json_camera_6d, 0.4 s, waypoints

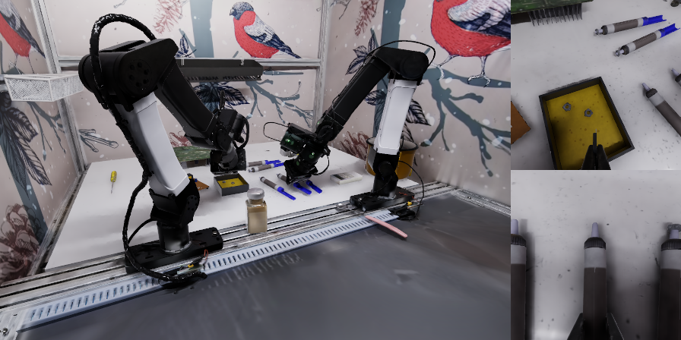R 123 37 924, -30 57 77, 87 -16 46, 18. L -74 -1 843, 5 31 95, 100 -8 -3, 3. Camera 390, 0 -93 -37
{"right": {"position": [0.123, 0.037, 0.924], "rotation": [-0.384, -0.806, 0.450, 0.874, -0.162, 0.457], "gripper": 0.018}, "left": {"position": [-0.074, -0.001, 0.843], "rotation": [-0.066, -0.946, 0.317, 0.996, -0.079, -0.029], "gripper": 0.003}}

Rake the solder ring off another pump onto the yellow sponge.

{"right": {"position": [0.123, 0.035, 0.928], "rotation": [-0.371, -0.824, 0.428, 0.884, -0.173, 0.435], "gripper": 0.000}, "left": {"position": [-0.074, -0.001, 0.843], "rotation": [-0.063, -0.947, 0.315, 0.997, -0.074, -0.023], "gripper": 0.000}}
